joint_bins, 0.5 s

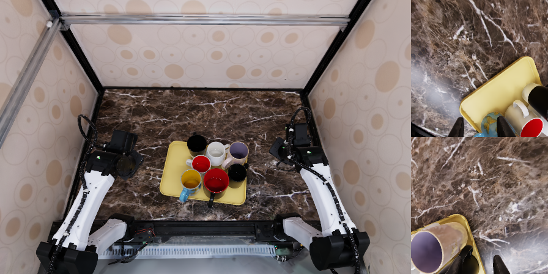R joints 5 65 60 -55 1 38, 280 -283 199, 51 3 -86, -46 -83 -30, 31. L joints -12 61 60 -68 -1 -65, 223 262 189, 35 -6 -93, 74 -59 32, 31. Camera -105 20 997, 48 -2 -87, -1 -100 2

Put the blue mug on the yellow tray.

done
